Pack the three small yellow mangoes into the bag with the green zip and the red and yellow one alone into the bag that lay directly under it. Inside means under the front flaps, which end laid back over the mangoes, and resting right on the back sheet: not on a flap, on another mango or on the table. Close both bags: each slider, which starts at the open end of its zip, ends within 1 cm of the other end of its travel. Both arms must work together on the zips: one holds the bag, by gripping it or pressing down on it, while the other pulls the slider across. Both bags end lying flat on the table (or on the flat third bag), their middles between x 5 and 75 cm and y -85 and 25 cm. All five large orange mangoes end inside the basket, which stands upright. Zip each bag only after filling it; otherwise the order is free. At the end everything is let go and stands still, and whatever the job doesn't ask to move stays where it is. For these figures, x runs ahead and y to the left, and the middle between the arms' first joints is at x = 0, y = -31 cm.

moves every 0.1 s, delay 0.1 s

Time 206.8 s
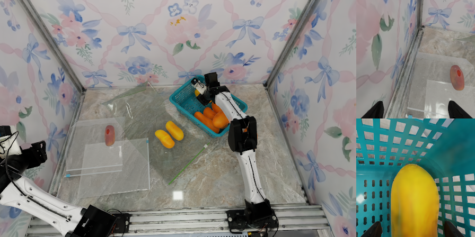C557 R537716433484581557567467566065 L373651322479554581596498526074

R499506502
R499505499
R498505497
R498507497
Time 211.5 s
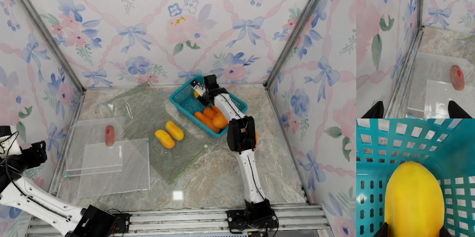C557 R537721433484581556568468566046 L373651322479554581596498526074

R498457496504498503500
R497446495505497504500
R496436492505497505500
R496434489504497504500
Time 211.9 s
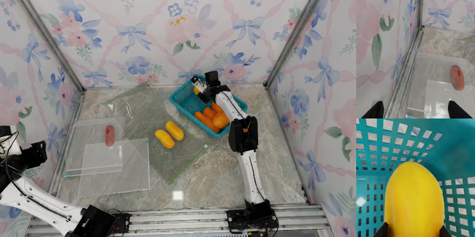C557 R536710432481579559568467566046 L373651322479554581596498526074

R496433485502497504500
R496429483502497504500
R497449485501497503500
R498472487499498502500
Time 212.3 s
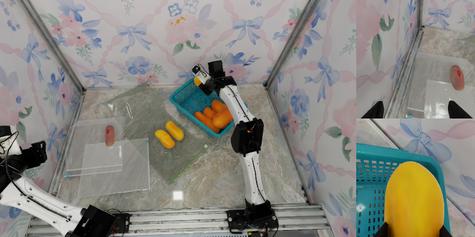C557 R535689430477574563568465565046 L373651322479554581596498526074

R499494490497498501500
R499505494496499500500
R499504496497499500500
R498503497
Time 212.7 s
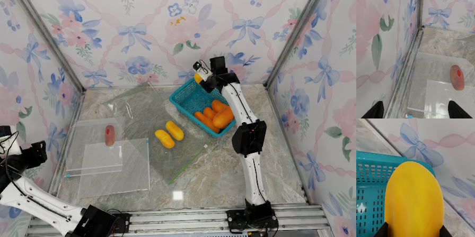C557 R535684428476574563567466566046 L373651322479554581596498526074

R498502499
R498502500
hold
hold
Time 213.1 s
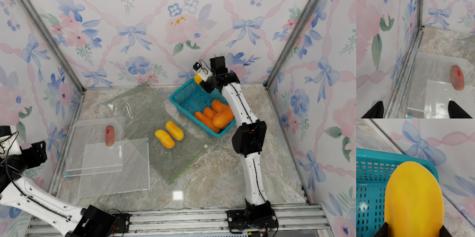C557 R535684427476575562567467567046 L373651322479554581596498526074

hold
R500502501
R500502501
R500502501
R500503501
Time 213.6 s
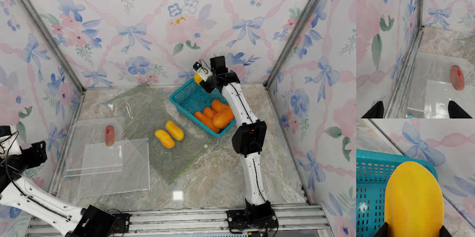C557 R535683427475574562567467566046 L373651322479554581596498526074

R500505500
R500506500
R500506500
R501506500
R501506500
R500506500
R500505500
R500504500
R500503500
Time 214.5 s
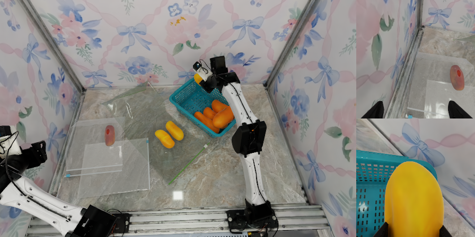C557 R535684427475575562567467566046 L373651322479554581596498526074

hold
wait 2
R491500488
R481499477499500500500
R473491468500501500500
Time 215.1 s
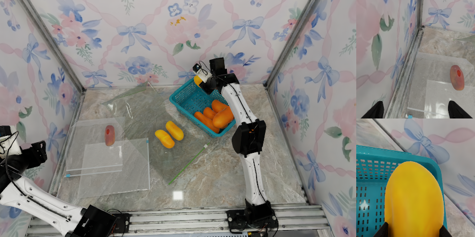C557 R535690425476578558567469568046 L373651322479554581596498526074

R473464479507501502500
R472449482511502503500
R476451481511504503500
R476463473508504502500
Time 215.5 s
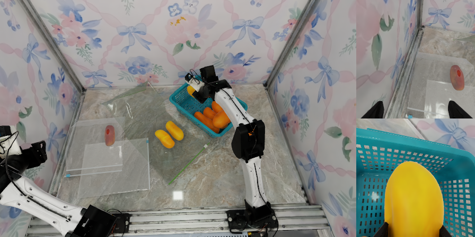C557 R526692415475581553564472571046 L373651322479554581596498526074

R481470479506504502500
R477471478506504502500
R478471478506505502500
R476472471506505501500
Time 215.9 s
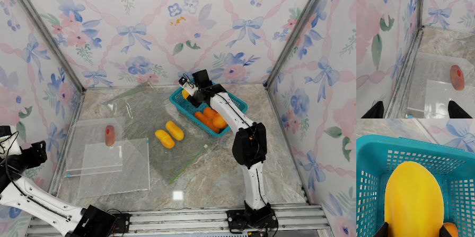C557 R518691407476581553565473571046 L373651322479554581596498526074

R480470478507504502500
R479470478507504502500
R480472478506505503500
R478475472505505502500
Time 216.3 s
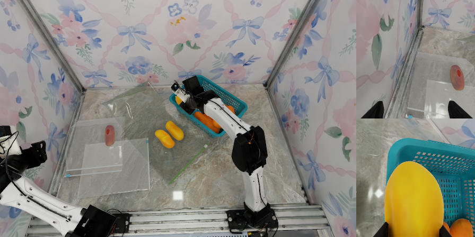C557 R510691397477582552565473571046 L373651322479554581596498526074

R481475477505504502500
R480476476506504502500
R482478475505505502500
R480481471505506502500
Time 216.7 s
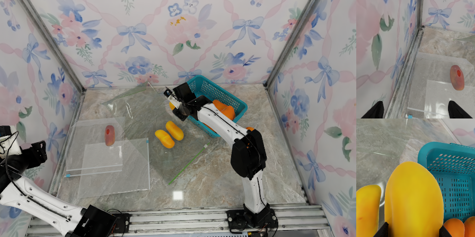C557 R502691388478583552564473571046 L373651322479554581596498526074

R482478477505505503500
R482480477505505503500
R483481477505505503500
R481483472504506502500
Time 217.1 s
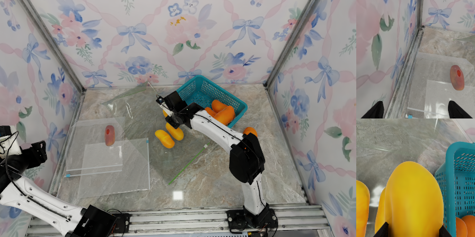C557 R495693379478583551565473571046 L373651322479554581596498526074

R483481477505505502500
R483482476504505503500
R485486475504505502500
R483489471503506501500
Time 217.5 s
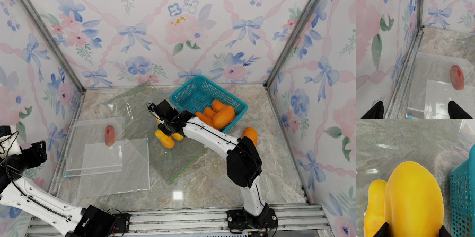C557 R487694371478583551565473571046 L373651322479554581596498526074

R486487476503505501500
R484489476503505502500
R485494478503506501500
R482498475502506501500
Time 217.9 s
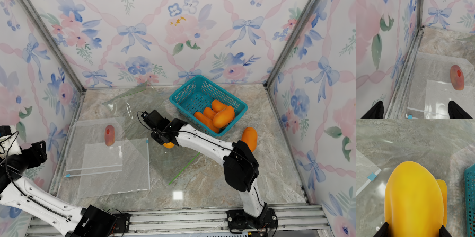C557 R479695361479584551566474570046 L373651322479554581596498526074

R481511476502505500500
R482523480502504500500
R486531486502505499500
R490537493503505500500
